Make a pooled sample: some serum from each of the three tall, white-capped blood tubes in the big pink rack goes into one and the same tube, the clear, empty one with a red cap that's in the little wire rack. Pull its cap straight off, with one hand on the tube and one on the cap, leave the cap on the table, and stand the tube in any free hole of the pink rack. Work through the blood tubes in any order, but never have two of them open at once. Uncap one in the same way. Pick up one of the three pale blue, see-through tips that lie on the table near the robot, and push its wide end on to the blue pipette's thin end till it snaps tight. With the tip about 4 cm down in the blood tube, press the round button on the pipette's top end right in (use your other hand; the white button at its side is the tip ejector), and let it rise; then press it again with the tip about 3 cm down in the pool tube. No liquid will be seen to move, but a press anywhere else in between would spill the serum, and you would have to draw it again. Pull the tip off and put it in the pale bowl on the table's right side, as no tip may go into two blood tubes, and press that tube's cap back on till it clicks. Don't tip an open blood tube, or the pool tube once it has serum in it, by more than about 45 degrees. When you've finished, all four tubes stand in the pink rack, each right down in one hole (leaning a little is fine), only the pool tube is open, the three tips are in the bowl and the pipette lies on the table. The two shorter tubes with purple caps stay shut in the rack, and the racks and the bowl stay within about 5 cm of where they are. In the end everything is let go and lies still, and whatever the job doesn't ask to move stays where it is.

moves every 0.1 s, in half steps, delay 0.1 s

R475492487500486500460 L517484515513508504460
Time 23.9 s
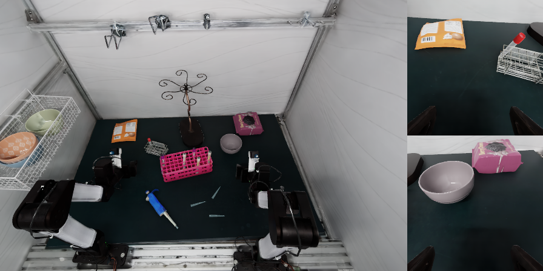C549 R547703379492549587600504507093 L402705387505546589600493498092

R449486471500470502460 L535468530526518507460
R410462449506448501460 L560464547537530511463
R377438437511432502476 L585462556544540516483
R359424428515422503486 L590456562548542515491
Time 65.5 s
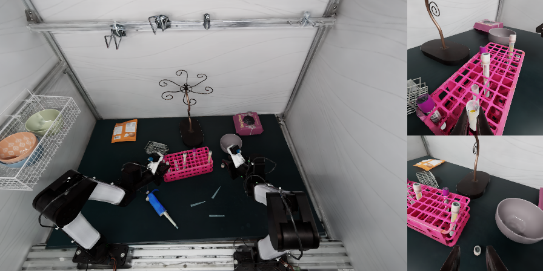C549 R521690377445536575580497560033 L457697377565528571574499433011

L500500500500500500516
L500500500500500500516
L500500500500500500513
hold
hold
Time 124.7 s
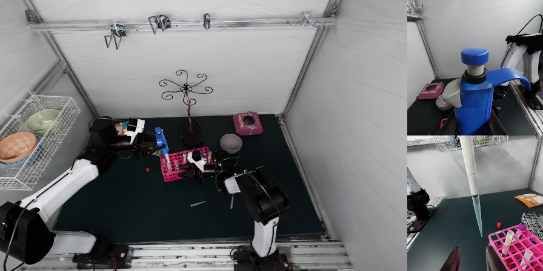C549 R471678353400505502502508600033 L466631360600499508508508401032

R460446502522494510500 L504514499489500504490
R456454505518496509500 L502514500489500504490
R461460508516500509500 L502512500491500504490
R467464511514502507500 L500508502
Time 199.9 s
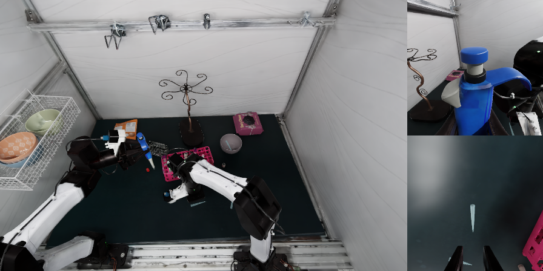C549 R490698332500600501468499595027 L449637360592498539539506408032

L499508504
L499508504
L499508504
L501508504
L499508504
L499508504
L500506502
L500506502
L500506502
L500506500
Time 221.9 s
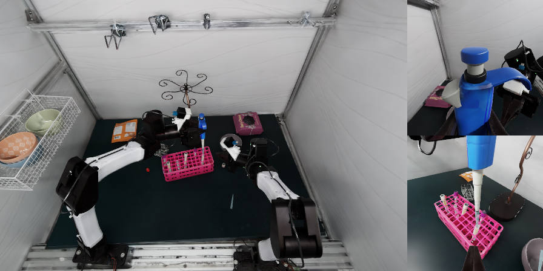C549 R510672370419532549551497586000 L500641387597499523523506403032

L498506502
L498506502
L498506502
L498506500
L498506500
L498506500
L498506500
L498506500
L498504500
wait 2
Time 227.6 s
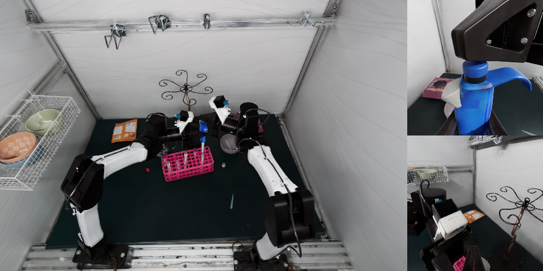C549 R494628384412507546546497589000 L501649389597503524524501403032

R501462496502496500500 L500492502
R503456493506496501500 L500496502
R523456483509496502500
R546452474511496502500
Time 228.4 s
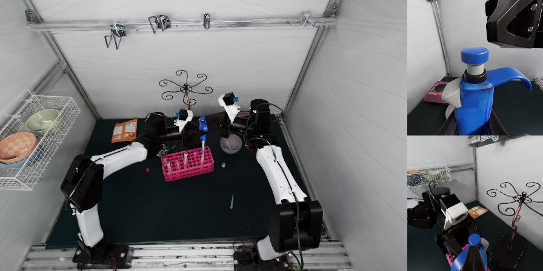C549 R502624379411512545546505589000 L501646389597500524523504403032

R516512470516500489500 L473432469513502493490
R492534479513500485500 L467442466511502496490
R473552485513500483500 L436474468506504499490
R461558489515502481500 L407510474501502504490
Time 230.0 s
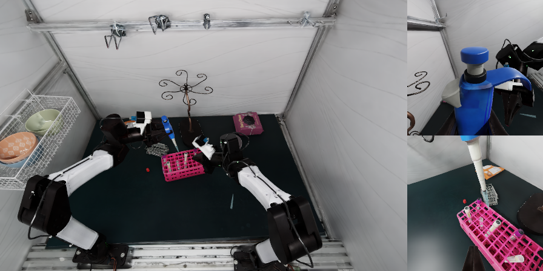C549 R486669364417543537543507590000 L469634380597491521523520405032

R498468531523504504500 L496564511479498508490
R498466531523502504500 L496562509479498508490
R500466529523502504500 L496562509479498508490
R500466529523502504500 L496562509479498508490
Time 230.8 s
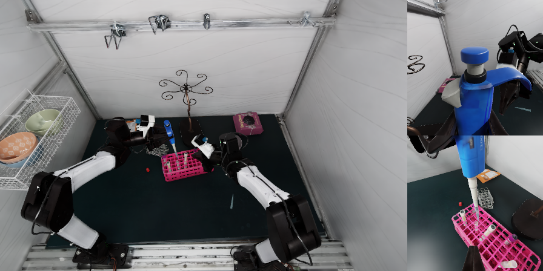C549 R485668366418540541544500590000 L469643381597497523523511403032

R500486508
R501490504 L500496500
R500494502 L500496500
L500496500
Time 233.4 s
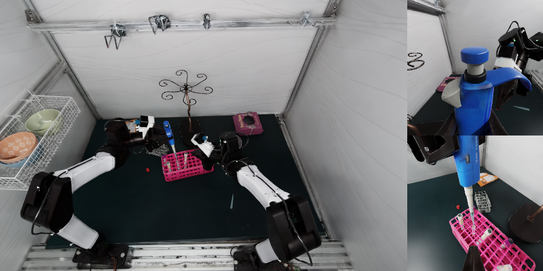C549 R485666367418539542545497589000 L468643381597497523523511403032

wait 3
L501508504498498502490
L502514508496498503490
L502522512495498503490
L503528514493498504490
L505534517491498504490
L506540521489498504490
L506540521489498504490
L504534518491498504490
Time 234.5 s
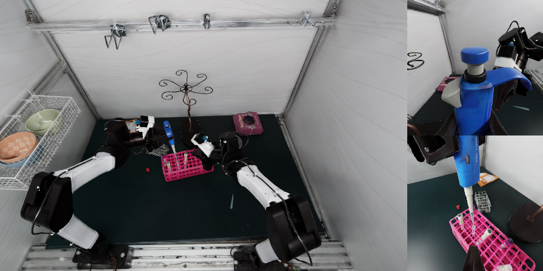C549 R485666367418539542545497589000 L468644381597497523523510403032

L503524514495498503490
L502522512495498503490
L502522512495498503490
L502522512495498503490
L502520512
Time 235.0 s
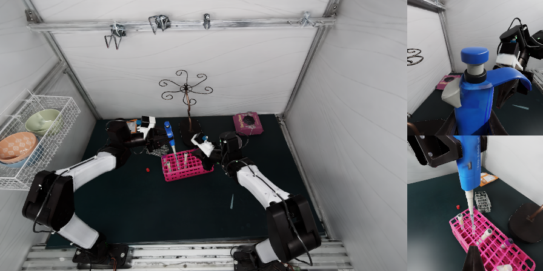C549 R485666367418539542545497589000 L468646382597498523523508403032

L502514510
L501504506
L500496502
L500494502
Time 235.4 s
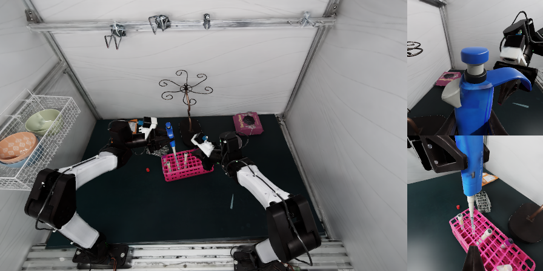C549 R485666367418539542545497589000 L469649383597500523523506403032

L500494502
L500494500
L500494500
L500494500
L500494500
L500494500
L500496500
hold
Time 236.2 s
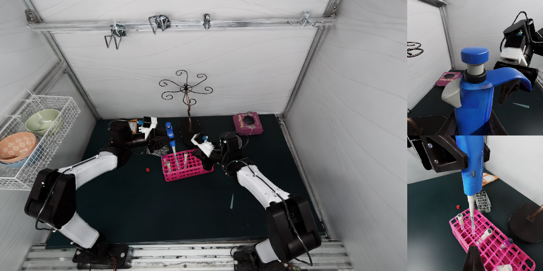C549 R485666367418539542545497589000 L469649383597500524524506403032

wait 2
R495476503503498505500 L503506504498500500490
R489452506504498509500 L504514509
R476402511508498519500 L504522511494500501490
R465366511511498526500 L505528513492500502490
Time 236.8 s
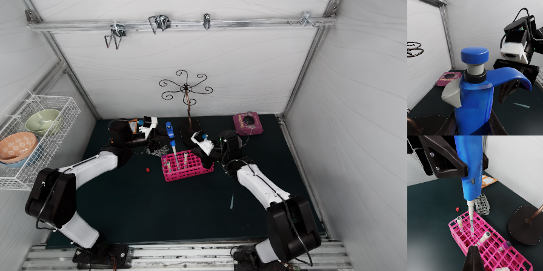C549 R484662369417536543545496589000 L469649384597500524524506403032

R459340510513498532500 L504518509
R453328507513496536500 L503508505
R443344509511494535500
R436366515508494531500
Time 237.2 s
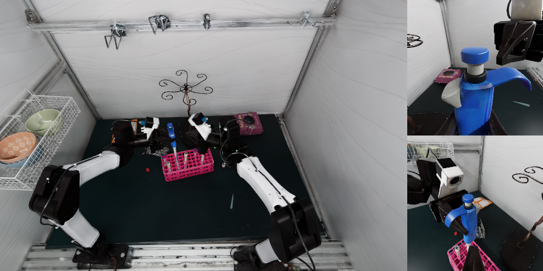C549 R480641372414522547547495588000 L469652385597502524523504403032

R422438528502496520500
R413502542494498511500
R425538542491502504500
R442540538490504502500
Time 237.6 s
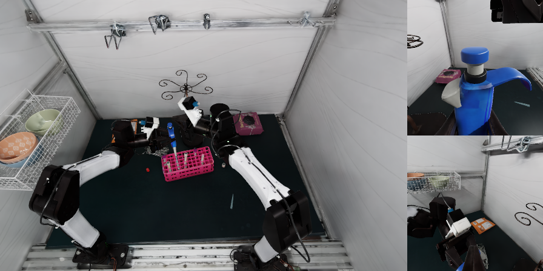C549 R468623375410507544543495590000 L469652385597501524523504403032

R468530525496504503500
R482522514
R489528508
R489546506
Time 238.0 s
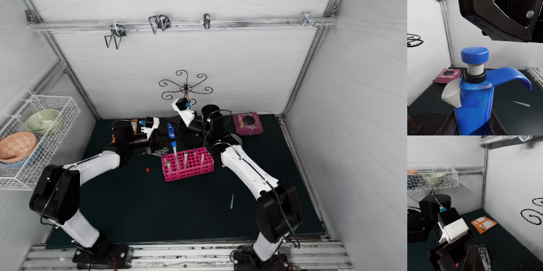C549 R463626379411507544544497590000 L469652385597502524524503403032

R489550506
R489542504
R489532504
R491532504
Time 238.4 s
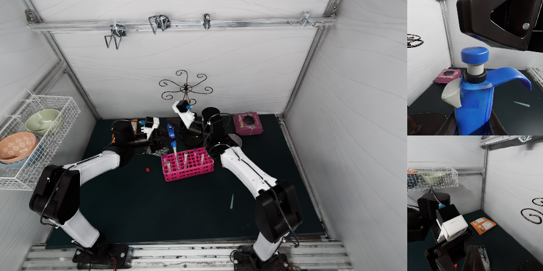C549 R463628379411506545544496589000 L469652385597501524524503403032

R491534504493502497500
R491536504493502497500
R491532504493500497500
R493524504
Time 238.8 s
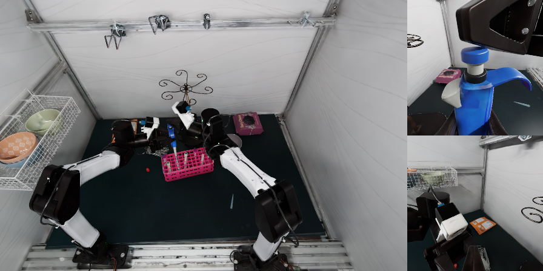C549 R463629379411506545545496589000 L469652385597501524524503403032

R494520501
R496518499 L499496496
R496516499493500497500 L499496496
R498514498 L499496496
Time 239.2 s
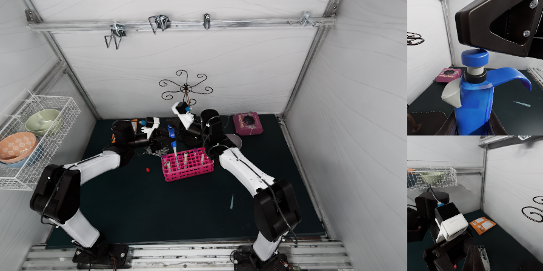C549 R462630379411506545545496589000 L469653386597502524524503403032

R498512500 L501496496
R500510500 L501496496
R500510500 L499496496
R500506500 L499496496
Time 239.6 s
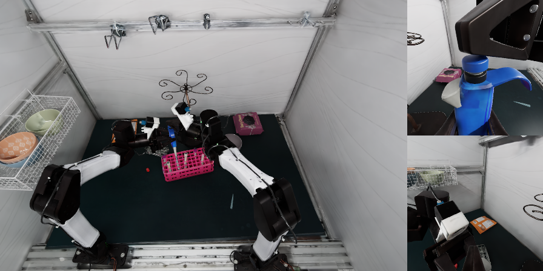C549 R462631379411507545545497589000 L469653386597502524524503403032

L499496496
L501496496
L499496496
L499496496
R502490498 L499496496
R502482498 L499496496
R499470496 L499496496
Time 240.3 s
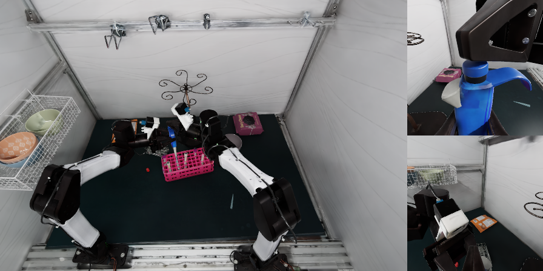C549 R462632379411508545545498589000 L469653386597502524524502403032

R499456496500498500500 L500496498
R519448484 L500496498
R541442471507496503500 L500496498
R578440454511496504500 L500496500
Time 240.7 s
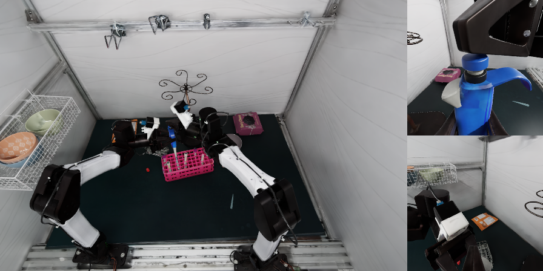C549 R462631379411511545545500589000 L469653385597502523523502403032

R607430436516494507500
R600464427520490508534 L496480493506498499490
R572498420522482510534 L493466485510498498490
R539546421524472509522 L490450471511500496490
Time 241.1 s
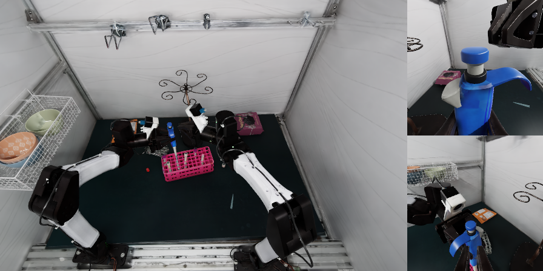C549 R475630374411512545545502589012 L469651385597501523523505403032

R522572424526468509500 L489446464511500496490
R516570429529466511500 L494458442500508500490
R517558431535466513500 L497472425489514504490
R495542446538462517500 L501488414477520509490
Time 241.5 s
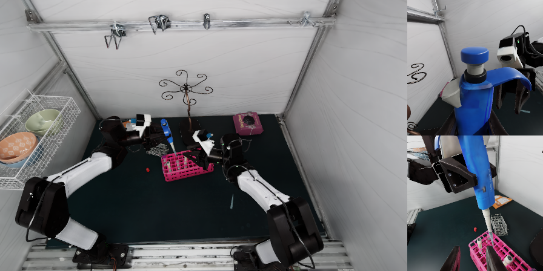C549 R480655360406514531532509594033 L467636377598494521522516404032

R476544460534458518500 L506500407470524512490
R458534476532456518500 L509516425468520513490
R451520481530456518500 L509526445470516512490
R454498483530462518500 L507536476474508511490
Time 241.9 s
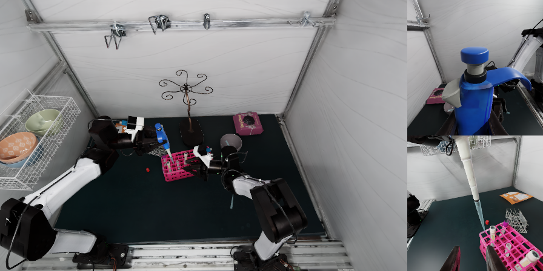C549 R477672355401510514515510598033 L467628362599495510511514402032

R462478491530470518500 L507540496478504511490
R467454498530482516500 L505538507481502508490
R467446500529488515500 L505532507485500507490
R461446500525492513500 L505530507487500507490
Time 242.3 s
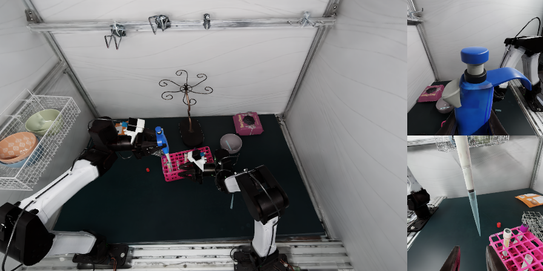C549 R472678353400506501502509600033 L468629360600498508508510401032

R458452502523496512500 L506530509487500507490
R462460506518498509500 L506526509489500504490
R469462508518500509500 L506520509491500504490
R480462514518502509500 L504514507494498501490
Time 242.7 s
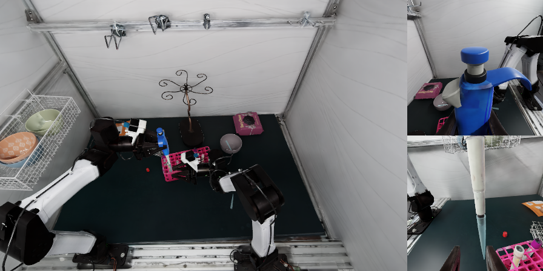C549 R465676350400504496496505600033 L468631360600500507507506400032

R491466516516504507500 L501506504
R497466515516504507500
R499464515516504507500
R498464513516504507500
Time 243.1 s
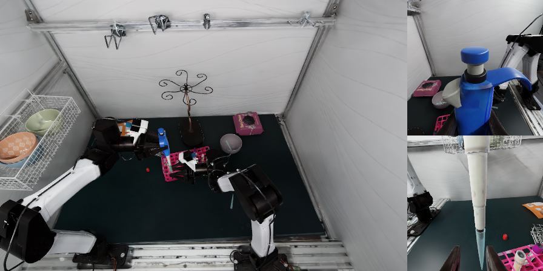C549 R464675351400504496496504600033 L468633360600501507507504400032

R498464513514502507500
R498466511514502507500
R499472506511502506500
R501480504509502504500
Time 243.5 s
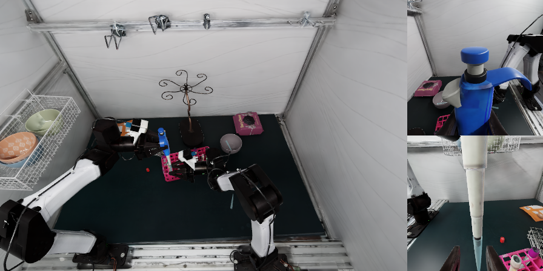C549 R463673352400502497497501600033 L468633360600501508508504400032

R502486502507500503500
R502488500
R502490500
R502492500
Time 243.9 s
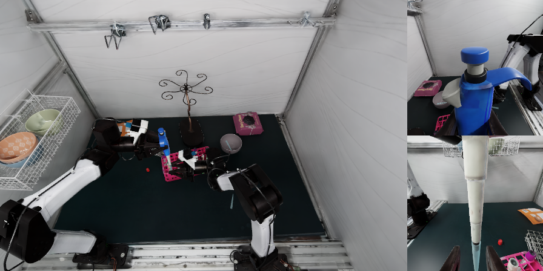C549 R463672352400501497497499600033 L468633360600501508508504400032

R502494500
R502494500
R502496498
hold
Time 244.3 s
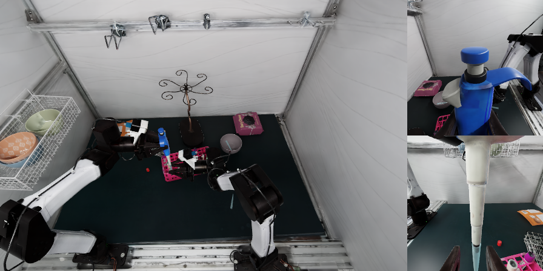C549 R463672352400501497497498600033 L468633360600501508508504400032

hold
hold
hold
R500502500498500500467
R500502500498500500467
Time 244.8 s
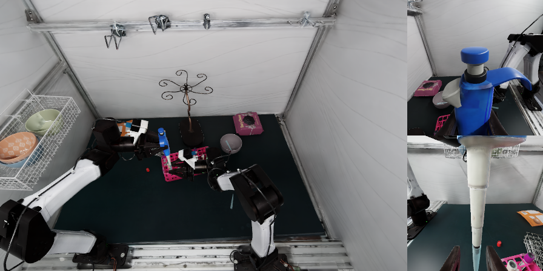C549 R463671352400501497497497600024 L468633360600501508508504400032

R500502500498500500487
R500502498498500500494
R500504498498500498494
R500504500498500498494
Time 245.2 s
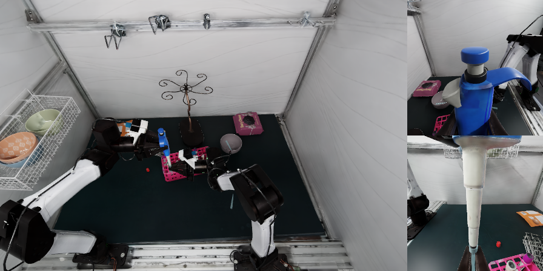C549 R463671353400500498498497600007 L468633360600501507507504400032

R502504500
hold
R501536496484500491494 L502444481526504497490
R505570493470500484494 L502386459553506491490
R510606488454500476494 L500322420580512484490
R515644483438500467494 L496262387607518473490
R519688474418500457494 L484218340631526462490
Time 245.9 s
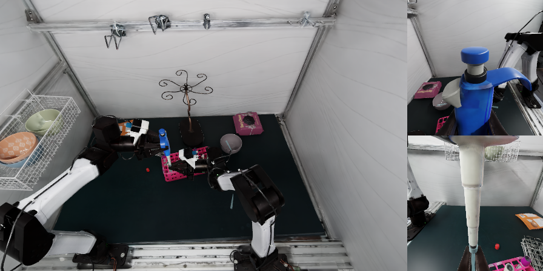C549 R463668353400498498498493600007 L470629358600503506506510401032

R525740462396500447494 L471180296651534449490
R521690463418498457494 L467268325616530460490
R513596475455498478494 L482408410558518484490
R499504496498498498494 L516562558480498510490
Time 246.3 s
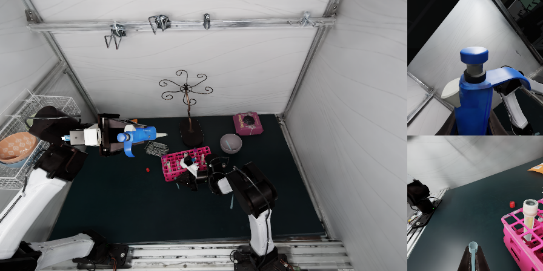C549 R466693350402518496502531595007 L465582327597481485504573431032

R489460508521498512494 L538646651426484527490
R485426515539498521494 L534698681396478533490
R482396520552498526494 L520706671388474531490
R483392518553498528494 L507676625399478524490
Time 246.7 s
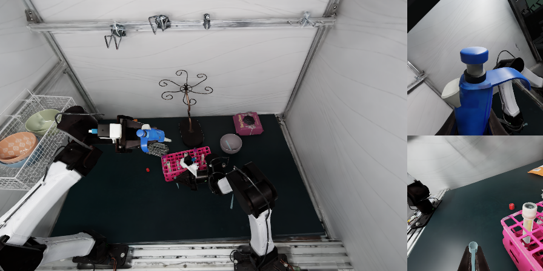C549 R466691350401516496501528596007 L469598341599487492501558419032

R484398511550498527494 L498636584416484517490
R489424504538498519494 L496594554439492510490
R492446502527498515494 L497572537453494507490
R494462499518498509494 L499544525468498504490
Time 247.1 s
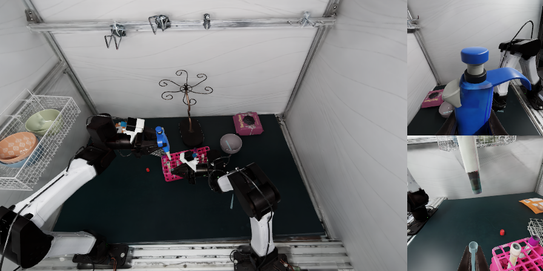C549 R464679353400505499499506600007 L469624357600498506506518402032

R493474497513498505494 L499524515480498502490
R493482497509498504494 L498512513488500500490
R493486497507498503494 L498512513490500500490
R493488497507498503494 L498510511492500500490
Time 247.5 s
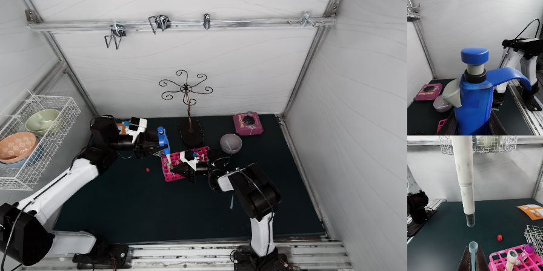C549 R464675353400502499499501600007 L469629359600500507507508401032

R493488497505498503494 L498510511492500502490
R495490497 L500512508494500501490
R497494496 L499508504
R498496498
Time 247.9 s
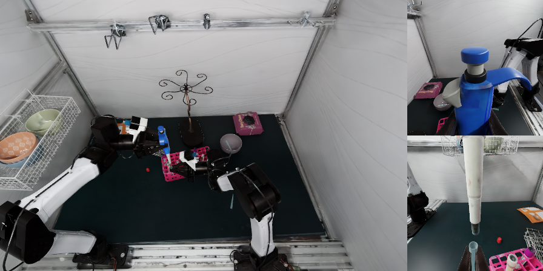C549 R464674353400501498498498600007 L469630360600501508508505400032

hold
hold
hold
hold
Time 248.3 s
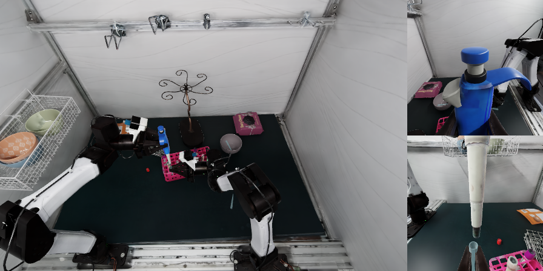C549 R463674353400500498498498600007 L468630360600501508508505400032

hold
hold
R525508505497506495494
R551516510496512489494
R596520520494522481494 L501504504496498501490
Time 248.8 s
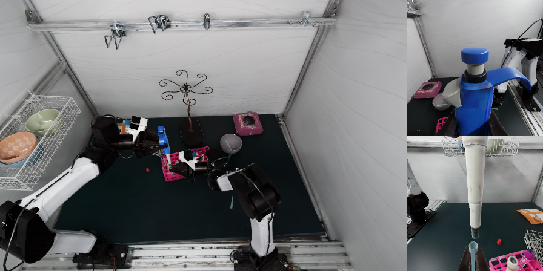C549 R464673353400501498498498600007 L468630360600501507507505400032

R632528529491530475494 L502506508494494501490
R651534533489534474494 L495524507481482506490
R652542527484534473494 L489540504468468513490
R649550523480534471494 L480556494455454517490
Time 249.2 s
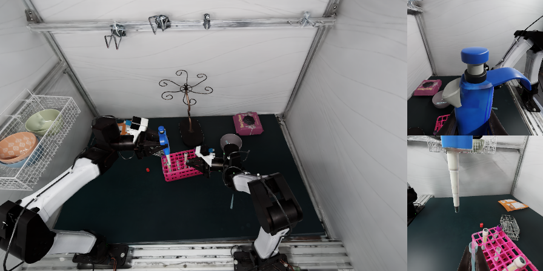C549 R483670359402508516515495599007 L468633361599503510510500401032

R647554522478534472494 L473556485449444520490
R639558531472538471494 L472562481445438521490
R627554544469542469494 L469570486439434522490
R607550564465548466494 L465580491436432525490
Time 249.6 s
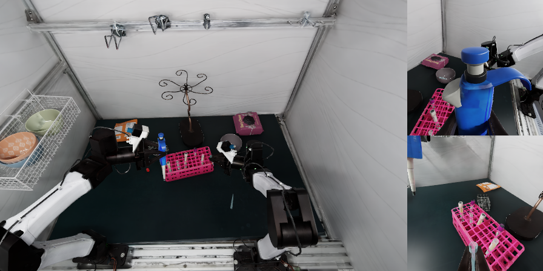C549 R506673367409522536536497593007 L464642357593517531535479409032

R593550577460554463494 L462584491436430525490
R580558592453560460494 L459584490436430525490
R573572602447564460494 L456584486438428525490
R570588606441568461494 L453582487438428525490
